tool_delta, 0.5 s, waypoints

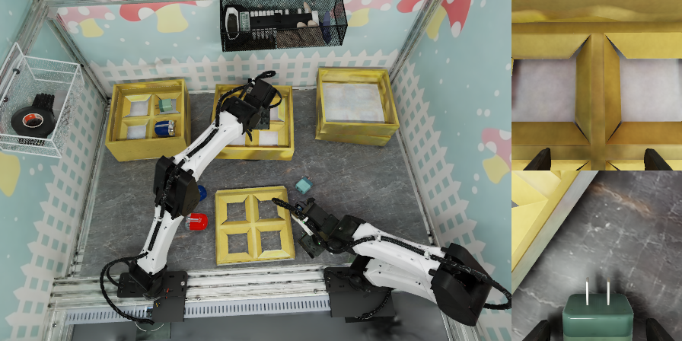R 172 960 249, -17 96 20, 75 -1 66, 63. L -13 814 605, 1 81 58, 100 0 -3, 62. Camera 979, 0 89 45, 100 0 0

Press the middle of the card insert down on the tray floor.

R500500500500500500501 L498500499500500500501
